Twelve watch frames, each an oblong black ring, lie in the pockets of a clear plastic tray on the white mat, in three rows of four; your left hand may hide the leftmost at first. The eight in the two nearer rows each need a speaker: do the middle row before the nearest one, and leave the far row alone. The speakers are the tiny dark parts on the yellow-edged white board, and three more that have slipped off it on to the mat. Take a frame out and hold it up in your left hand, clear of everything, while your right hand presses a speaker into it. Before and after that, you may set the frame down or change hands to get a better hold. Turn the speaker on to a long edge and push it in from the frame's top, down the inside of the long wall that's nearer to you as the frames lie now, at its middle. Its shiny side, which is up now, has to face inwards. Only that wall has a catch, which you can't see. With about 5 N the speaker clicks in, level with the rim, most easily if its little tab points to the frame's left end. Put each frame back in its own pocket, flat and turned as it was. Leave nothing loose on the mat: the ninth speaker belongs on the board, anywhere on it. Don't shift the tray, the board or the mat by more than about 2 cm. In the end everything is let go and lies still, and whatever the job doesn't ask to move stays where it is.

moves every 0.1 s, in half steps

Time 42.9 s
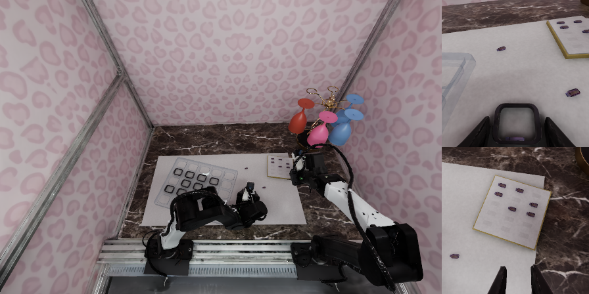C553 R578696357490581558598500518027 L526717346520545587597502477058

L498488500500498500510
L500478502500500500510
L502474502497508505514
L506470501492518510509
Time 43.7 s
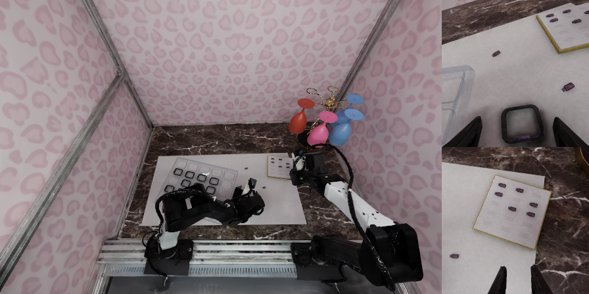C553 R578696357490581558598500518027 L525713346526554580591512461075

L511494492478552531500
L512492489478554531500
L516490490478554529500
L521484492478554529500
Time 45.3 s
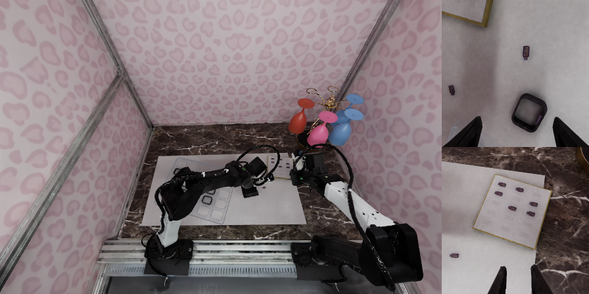C553 R578696357490581558598500518027 L529710349524595522513520403075

L494512481470550531500
L492512479470550533500
L489512478472546530500
L485512477471542529500
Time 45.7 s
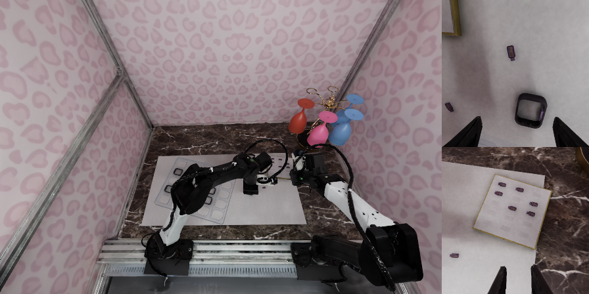C553 R578696357490581558598500518027 L530710350512599510489511401075

L483520475474528522500
L483524475477518515500
L483526477479508508500
L490522484484504503500
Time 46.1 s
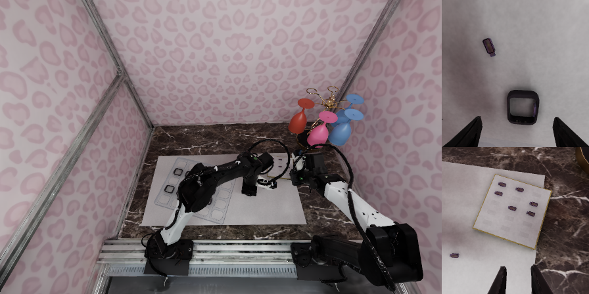C553 R578696357490581558598500518027 L528713348504600503479504402075

L498522488486502501500
L498526488486502503500
L497530486484502503500
L497528486486500503500
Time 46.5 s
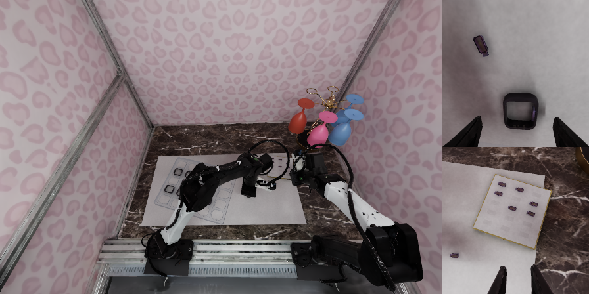C553 R578696357490581558598500518027 L527715347502600502478502402075

L499518488488500501500
L500510490487500499500
L500510490489500498500
L502510489489500498500
L500510490487500499500
L502510489487500499500
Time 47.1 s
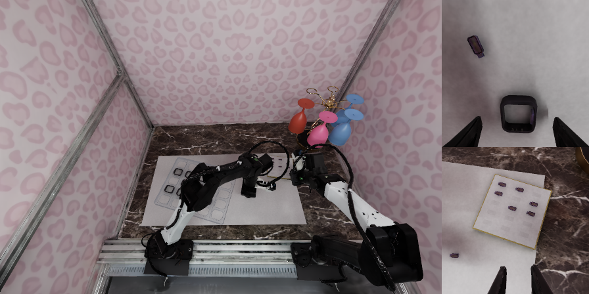C553 R578696357490581557598500518027 L527717347502600500478500402075

L500508492489500498500
L501504496494500499500
L504496499
L504494501
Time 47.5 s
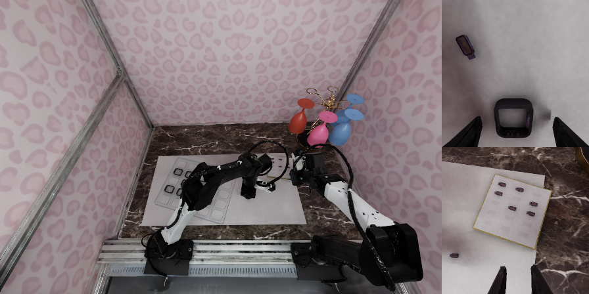C553 R578696357490581557598500518027 L527717346502600496478497402075

L504498501
hold
hold
hold
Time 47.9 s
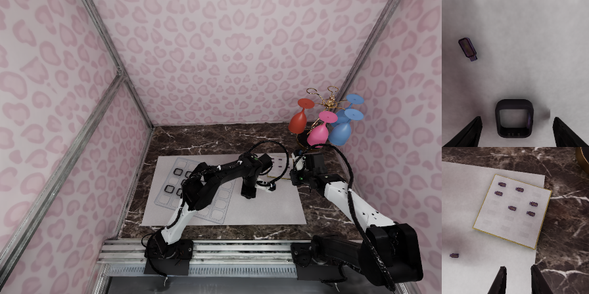C553 R578696357490581557598500518027 L527717346502600496478496402075

hold
hold
hold
L500500500500500500460
L500498500502500500460
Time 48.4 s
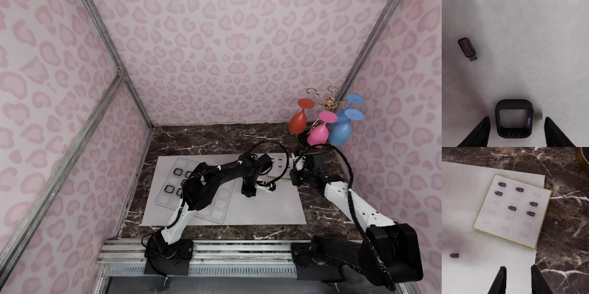C553 R578696357490581557598500518027 L527717346502600496478496402048

L500500500502500500460
L500500500500500500462
L498500502500500500464
L498500500500500500464
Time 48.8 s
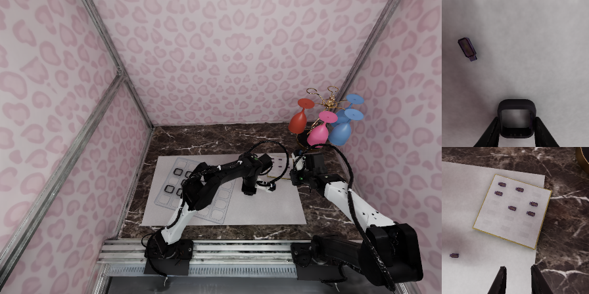C553 R578696357490581557598500518027 L527717346502600496478496402037

L500500500500500500464
L500482500
L500464500
L484436503
L471416506502502500490
L438424509
